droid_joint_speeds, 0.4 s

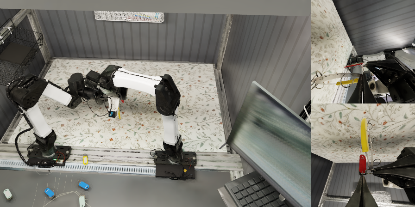R joints 69 96 93 -78 37 -106, 207 -32 219, 60 -9 -80, 13 99 -2, 1. L joints -30 89 30 58 68 -74, 212 4 196, -13 -99 -1, -25 2 97, 2. Camera -612 -248 1045, 68 4 -73, 6 -100 0

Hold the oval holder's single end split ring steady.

[0.00, 0.00, 0.00, 0.00, 0.00, 0.00, 1.00, 0.00, 0.00, -0.01, 0.04, -0.01, -0.03, 1.00]
